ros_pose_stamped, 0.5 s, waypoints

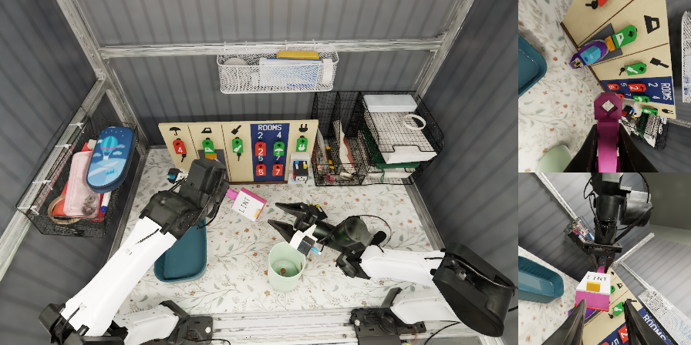R 214 11 299, 31 91 28, 51 -41 76, 45. L 305 166 305, 74 -11 -67, 54 -49 68, 22. Camera -112 57 900, 61 -1 -79, -4 -100 -2
right_pose: {position: {x: 0.2143, y: 0.0111, z: 0.2993}, orientation: {x: -0.287, y: -0.529, z: -0.788, w: 0.132}}
right_gripper: {position: 0.0451}
left_pose: {position: {x: 0.3054, y: 0.1662, z: 0.3054}, orientation: {x: 0.800, y: 0.440, z: 0.326, w: 0.245}}
left_gripper: {position: 0.0218}

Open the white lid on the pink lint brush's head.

right_pose: {position: {x: 0.2160, y: 0.0156, z: 0.3079}, orientation: {x: -0.282, y: -0.521, z: -0.796, w: 0.127}}
right_gripper: {position: 0.0444}
left_pose: {position: {x: 0.3106, y: 0.1664, z: 0.3298}, orientation: {x: 0.774, y: 0.453, z: 0.346, w: 0.274}}
left_gripper: {position: 0.0000}
